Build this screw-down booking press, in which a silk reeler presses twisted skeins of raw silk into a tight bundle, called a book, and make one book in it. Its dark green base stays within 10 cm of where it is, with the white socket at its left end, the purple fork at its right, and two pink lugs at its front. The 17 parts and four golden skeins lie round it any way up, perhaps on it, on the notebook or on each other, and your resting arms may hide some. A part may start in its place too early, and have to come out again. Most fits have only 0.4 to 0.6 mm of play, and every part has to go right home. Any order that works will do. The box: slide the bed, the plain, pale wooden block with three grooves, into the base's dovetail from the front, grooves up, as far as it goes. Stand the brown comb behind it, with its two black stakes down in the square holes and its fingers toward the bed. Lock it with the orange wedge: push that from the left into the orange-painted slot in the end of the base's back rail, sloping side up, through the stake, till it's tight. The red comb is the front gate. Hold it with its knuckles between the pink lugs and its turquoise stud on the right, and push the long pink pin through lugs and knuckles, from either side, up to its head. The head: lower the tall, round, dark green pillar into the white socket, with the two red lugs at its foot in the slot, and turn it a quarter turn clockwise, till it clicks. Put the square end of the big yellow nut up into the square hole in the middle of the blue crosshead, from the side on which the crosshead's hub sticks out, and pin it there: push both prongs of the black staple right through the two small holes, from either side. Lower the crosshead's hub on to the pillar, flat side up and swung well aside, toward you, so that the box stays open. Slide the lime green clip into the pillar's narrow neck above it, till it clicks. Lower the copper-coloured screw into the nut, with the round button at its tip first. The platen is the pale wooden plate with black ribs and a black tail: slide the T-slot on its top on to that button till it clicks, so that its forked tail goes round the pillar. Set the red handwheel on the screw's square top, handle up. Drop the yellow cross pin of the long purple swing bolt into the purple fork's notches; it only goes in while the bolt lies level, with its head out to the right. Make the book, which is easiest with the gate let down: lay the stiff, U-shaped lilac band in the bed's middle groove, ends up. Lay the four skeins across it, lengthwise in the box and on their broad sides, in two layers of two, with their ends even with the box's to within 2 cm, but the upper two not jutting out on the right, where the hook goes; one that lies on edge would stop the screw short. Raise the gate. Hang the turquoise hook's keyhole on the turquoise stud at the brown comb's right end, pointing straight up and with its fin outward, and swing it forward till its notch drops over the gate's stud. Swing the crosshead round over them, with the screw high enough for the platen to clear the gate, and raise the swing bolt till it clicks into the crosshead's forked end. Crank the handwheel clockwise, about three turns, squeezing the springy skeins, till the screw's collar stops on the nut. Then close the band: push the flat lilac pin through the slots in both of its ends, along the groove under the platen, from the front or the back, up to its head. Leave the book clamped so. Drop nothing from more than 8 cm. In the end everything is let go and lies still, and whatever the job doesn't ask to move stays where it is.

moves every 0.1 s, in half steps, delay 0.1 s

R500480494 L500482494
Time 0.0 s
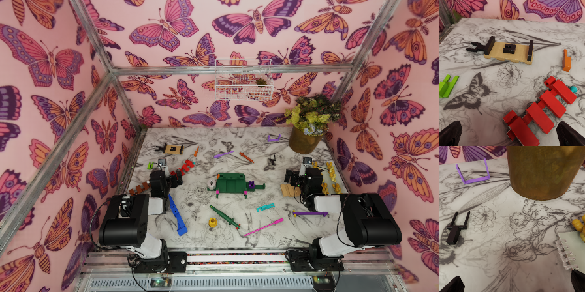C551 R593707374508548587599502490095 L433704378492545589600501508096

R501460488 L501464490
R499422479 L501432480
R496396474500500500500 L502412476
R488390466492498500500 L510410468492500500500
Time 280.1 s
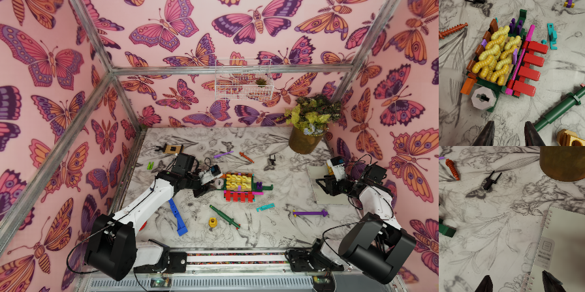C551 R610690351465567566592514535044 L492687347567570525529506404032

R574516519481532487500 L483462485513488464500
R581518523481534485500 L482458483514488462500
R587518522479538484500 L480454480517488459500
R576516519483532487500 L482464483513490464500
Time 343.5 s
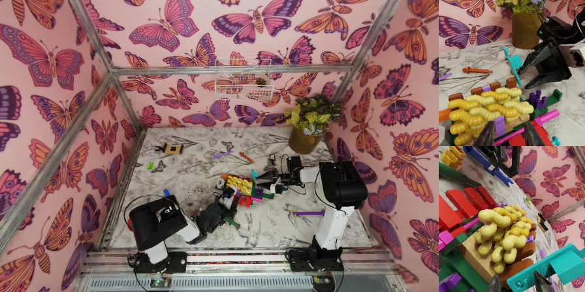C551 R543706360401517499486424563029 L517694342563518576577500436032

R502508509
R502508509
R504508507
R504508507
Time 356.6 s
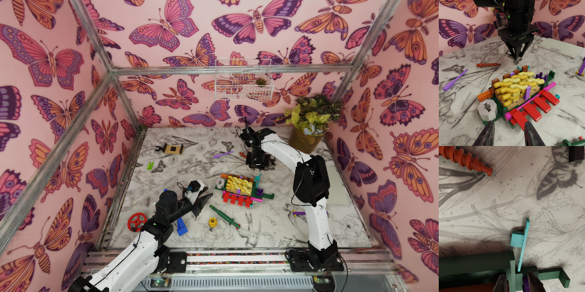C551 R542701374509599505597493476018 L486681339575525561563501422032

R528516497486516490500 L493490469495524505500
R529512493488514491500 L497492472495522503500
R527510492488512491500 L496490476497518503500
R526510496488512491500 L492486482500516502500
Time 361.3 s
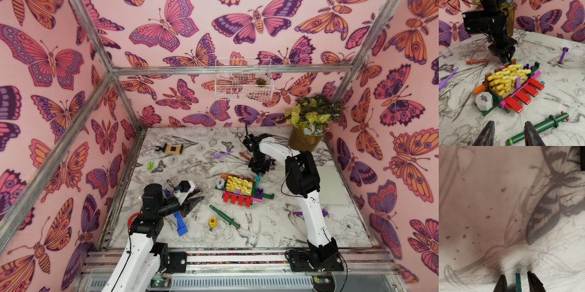C551 R549719378516599494591483463018 L480677334582529549551501414032

R498492500
R498492500
R498492500
R498492500
R498494500
R499494498
R501496496
R501498496
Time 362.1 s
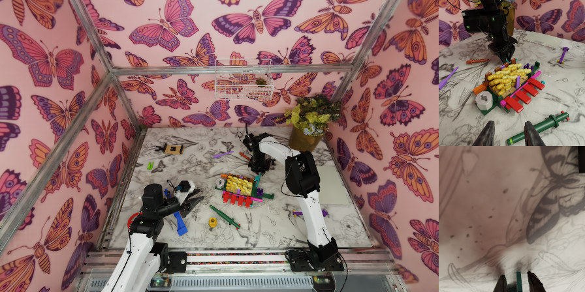C551 R549719378516599494591483462018 L480677334582529549551500414032

hold
hold
hold
hold
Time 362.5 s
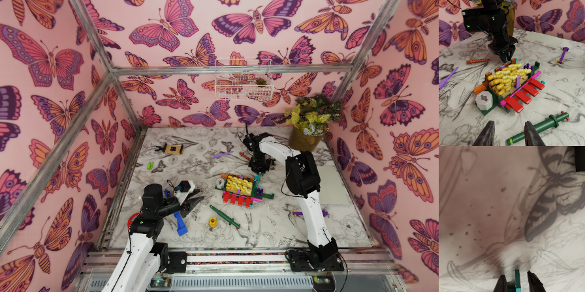C551 R549718378516599494591483462018 L480677334582529549551500414032

R500502498500500500482
R500502498500500500482
R500502498500500500495
hold
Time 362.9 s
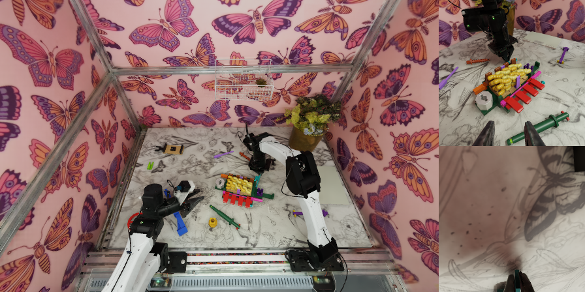C551 R549718378515599495591484462003 L480677334582529549551500414032

R500504498
R500504498
R500484498
R500464498
R504450499507506506498
R509438504515510514498
R513452505523518522498
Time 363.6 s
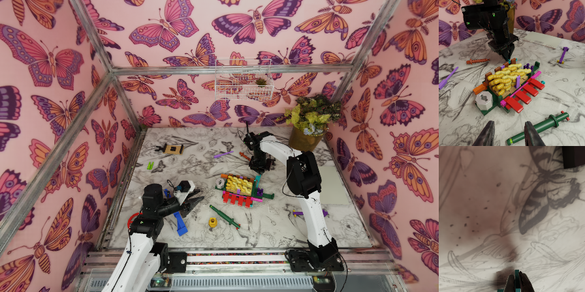C551 R550715377515599495591485462003 L480677334582529549551500414032

R518476509527524530498
R514500516532528535498
R508510527536528538498
R499506535539526541498
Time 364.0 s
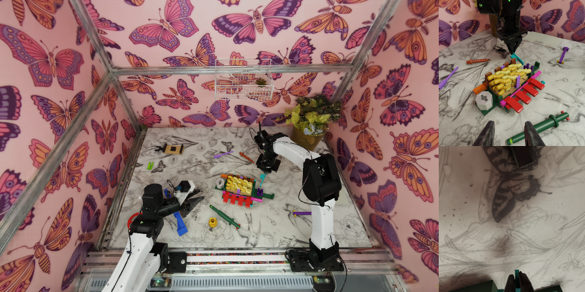C551 R555709374503600505588499452003 L480677334582529549551500414032

R495498542543526542498
R496494547545528542498
R498492547545528542498
R498492549547528543498
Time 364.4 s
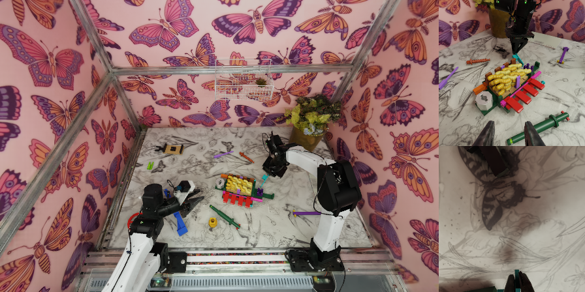C551 R559711373489597520579521442003 L480677334582529549551500414032

R500488549547526543498
R500484549547526543497
R501480552549526543497
R501476552549526543497
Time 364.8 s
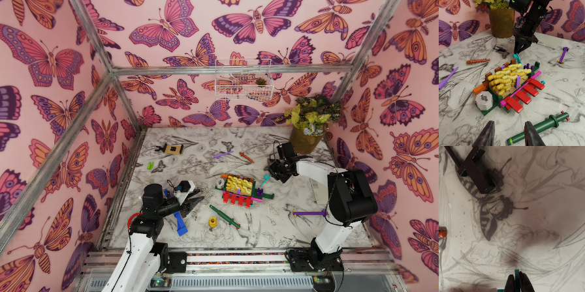C551 R562712374478590538564543437003 L480677334582529549551501414032

R501474552551526544497
R503470554551526544497
R505466553553526544497
R505466553551524542497
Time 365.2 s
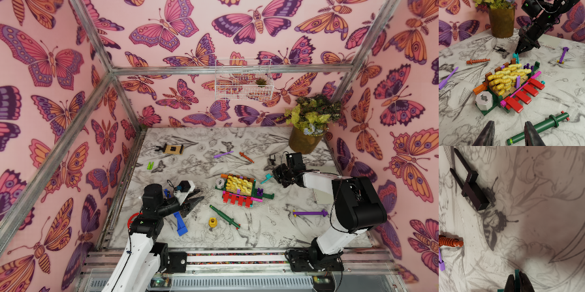C551 R565714375470577556546563437003 L480677334582529549551501414032

R506466551550522538497
R499472551542514529497
R496482547534508521497
R494494540523504514497
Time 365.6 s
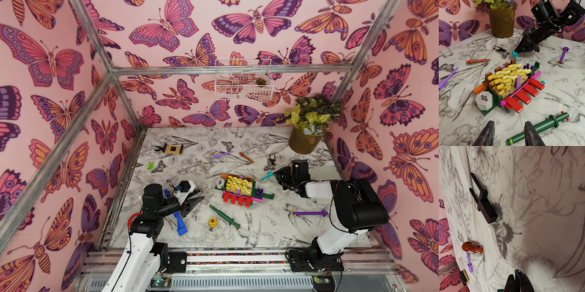C551 R567714377467563571529578444003 L480677334582529549551501414032

R493500527516502510497
R495504521513500507497
R496508517511500505497
R496516515509498504497
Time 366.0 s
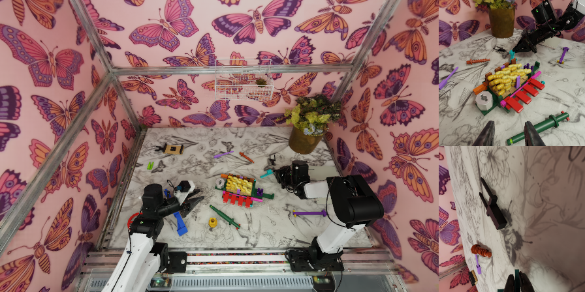C551 R567714380467557575525582448003 L480677334582529549551501414032

R497518514507498504497
R497512514507498504497
R497506514507498504497
R497502514507498504497
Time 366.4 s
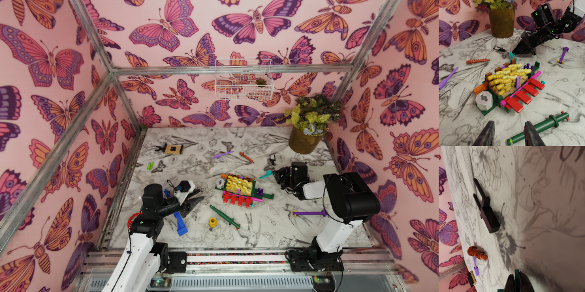C551 R567716380466557575525582449003 L480677334582529549551501414032

R497502512505500503497
R498504510505500503497
R498504510505500503497
R496504509
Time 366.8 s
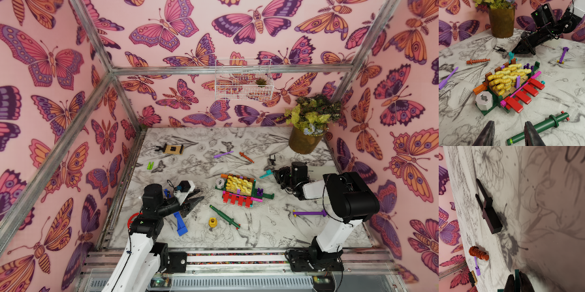C551 R567717380466556576525583450003 L480677334582529549551501414032

R496500507
R499496506
R500496502
hold
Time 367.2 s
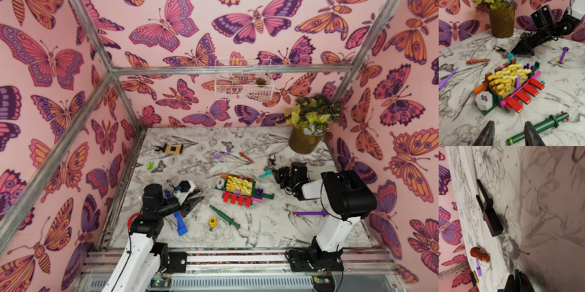C551 R567717381465554577524584451003 L480677334582529549551501414032

hold
hold
hold
R500502498498500500514
R500502498498500500510
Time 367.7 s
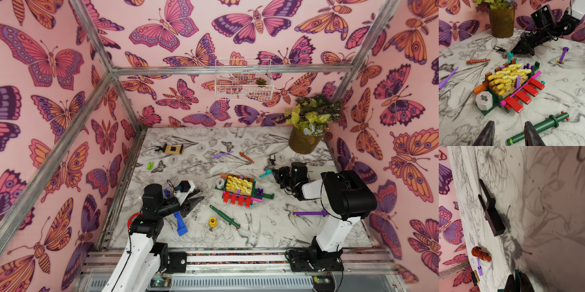C551 R567717381465554577524584452004 L480677334582529549551501414032

R500502498498500500507
hold
hold
hold
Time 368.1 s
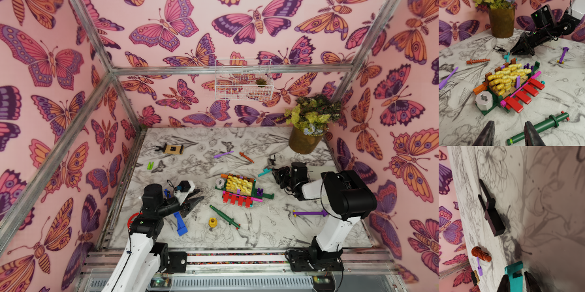C551 R567717381465554577524584452013 L480677334582529549551501414032

hold
R505492489
R510480478
R513460472
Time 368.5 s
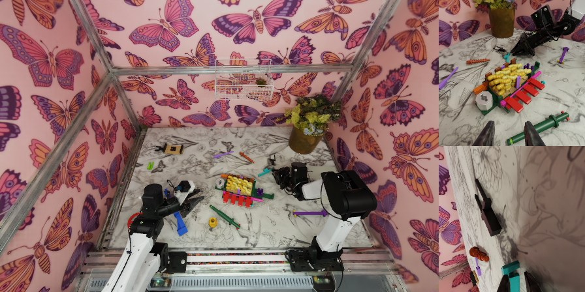C551 R567717380465555576523583450013 L480677334582529549551501414032

R513438472
R508422475506496500500
R506422470501494496500
R498446458491486487500
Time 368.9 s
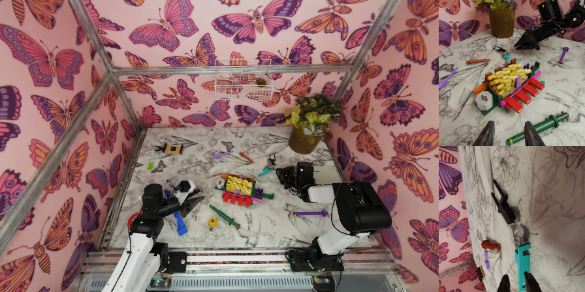C551 R569708377466553578522585452013 L480677334582529549551501414032

R491468448481478479500
R484490448474470471500
R482500448472466466500
R479508445472462464500
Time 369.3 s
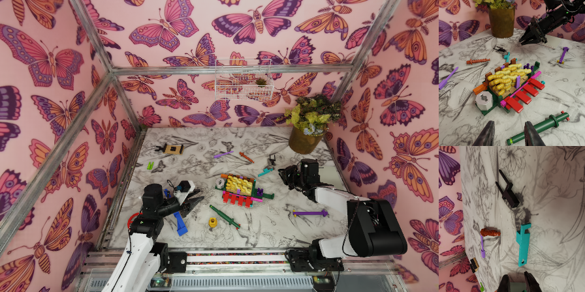C551 R569702371465561571533579448013 L480677334582529549551501414032

R476510440472460464500
R480506441473462462500
R483502444475462462500
R485500447477462461500
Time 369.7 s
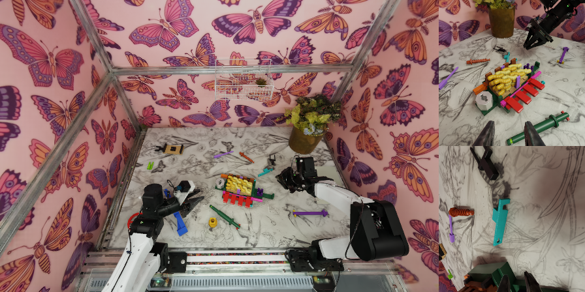C551 R565704363463576553553564445013 L480677334582529549551501414032

R489502446475464461500
R490504444475464461500
R492506444473464460500
R494510443471464460500
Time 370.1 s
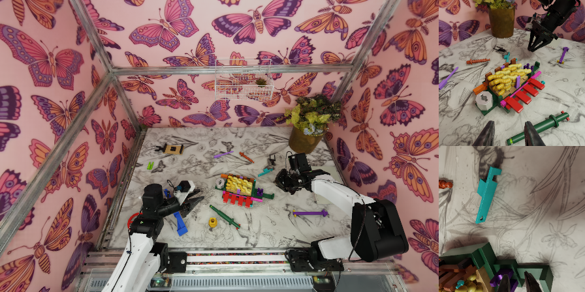C551 R562704356468587538572549450013 L480677334582529549551501414032

R496510443471464460500
R496508443471464460500
R498506444471464460500
R498506444473466460500
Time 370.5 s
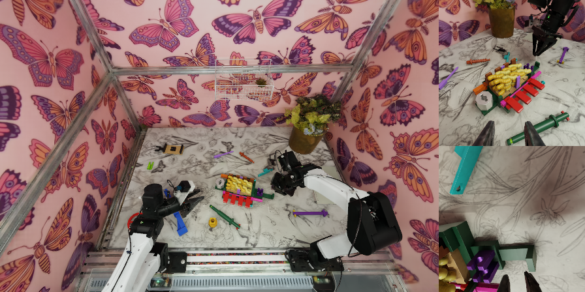C551 R559705348478595521586529459013 L480677334582529549551501414032

R502504445473468462500
R504502452478472465500
R508498461481476470500
R511496474487484478500
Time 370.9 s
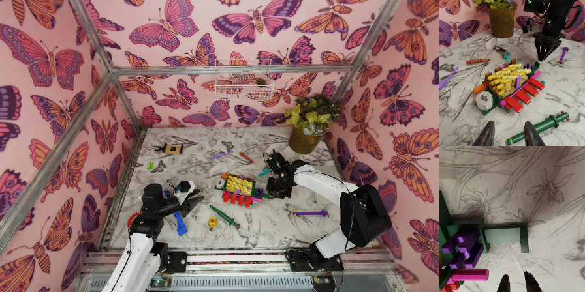C551 R557707341490599506595512470013 L480677334582529549551501414032

R510494484492490483500
R510510492497492489500
R507528496498494491500
R505546497498494491500
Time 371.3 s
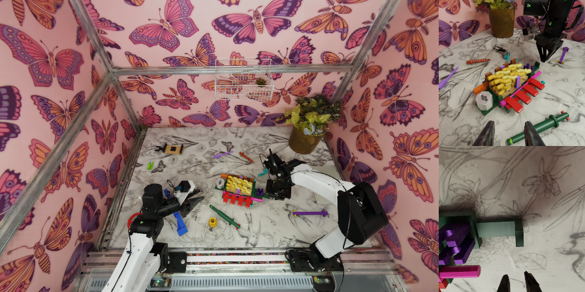C551 R557708340494600503596506473013 L480677334582529549551501414032

R506560493498494493500
R507552504500494494500
R508538517501494494500
R509520529503494495500
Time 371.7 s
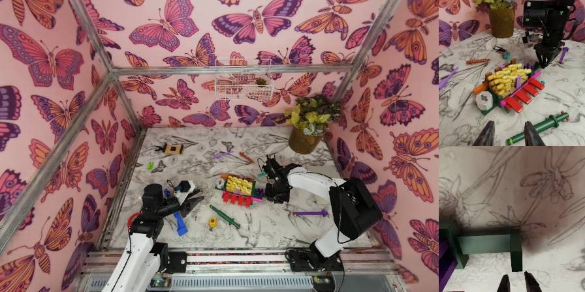C551 R558716339496600500596504474013 L480677334582529549551501414032

R511510530501490494500
R513500528501488494500
R510494532503486495500
R509492529503484495500
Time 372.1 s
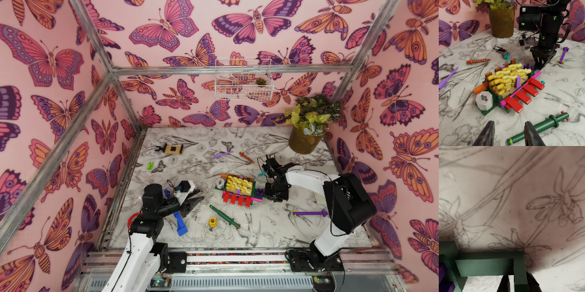C551 R558718342496600500597504477013 L480677334582529549551501414032

R509494531503484495500
R509494535505484495500
R510496540507484496500
R511496544507484496500
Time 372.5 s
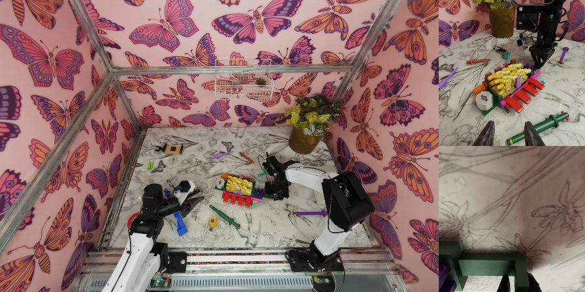C551 R559718344496600499598504483013 L480677334582529549551501414032

R509496535503484495500
R506496524501486494500
R505496520501486494500
R505496520501486496500
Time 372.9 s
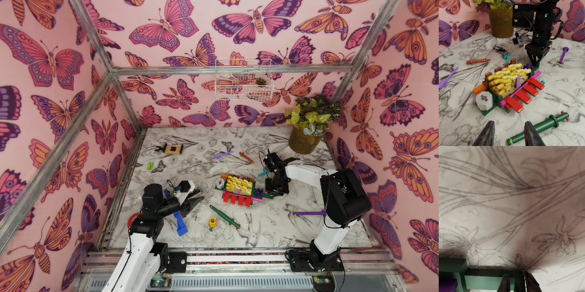C551 R560718348496600500599504488013 L480677334582529549551501414032

R505496520501488496500
R507496522501488496500
R507496520501488496500
R506496518501490496500
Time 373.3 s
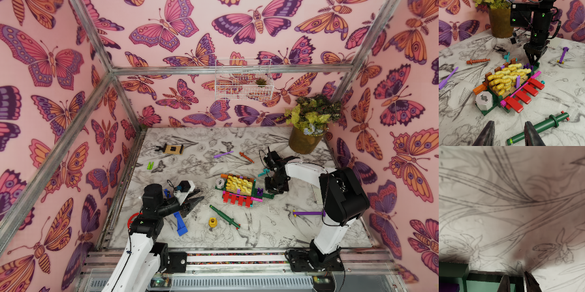C551 R560718350496600501600504493013 L480677334582529549551501414032

R505496512499492496500
R504496507499494496500
R503496505499494496500
R503496503499496496500
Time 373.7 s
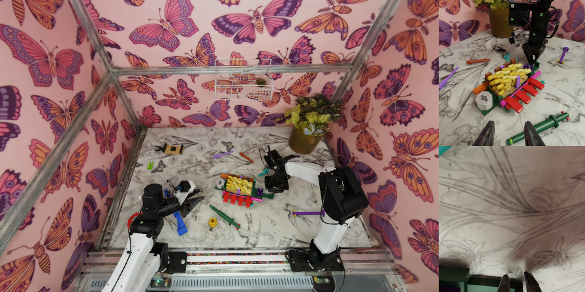C551 R561718352496600501600504495013 L480677334582529549551501414032

R503496503
R503496503
R504498501
R503500497
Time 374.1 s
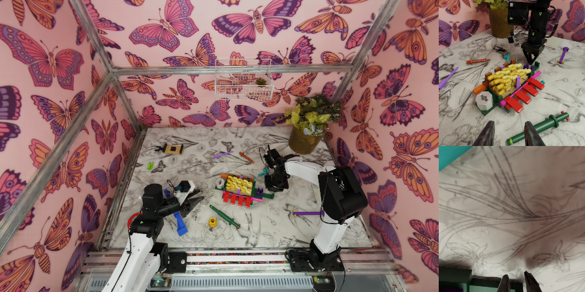C551 R561717353496600502600504496013 L480677334582529549551501414032

R503500497
hold
hold
hold
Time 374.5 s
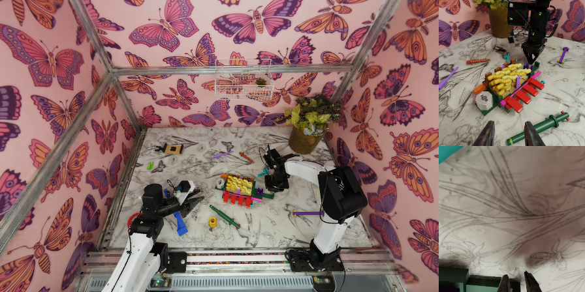C551 R561717353498600501600502497013 L480677334582529549551501414032

hold
R500480500500500500487
R500462500500500500487
R496454484500508500500
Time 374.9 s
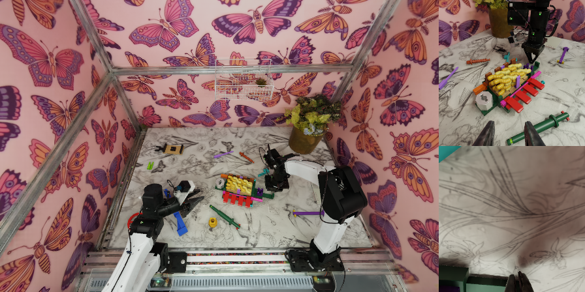C551 R561716353498600500600502497000 L480677334582529549551501414032

R492454465502514500500
R490466442501524502500
R486478426501532502500
R487500422500534502500
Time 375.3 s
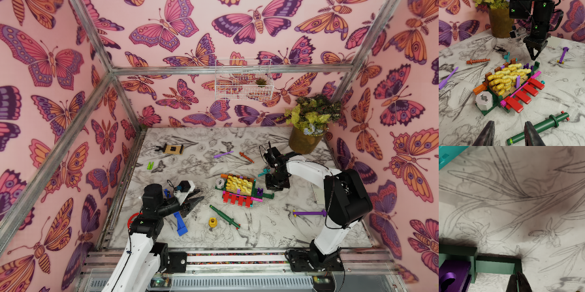C551 R560711349498600502600503492000 L480677334582529549551501414032

R489514431500534502500
R492528459501526502500
R494536482503518503500
R495534505505512503500
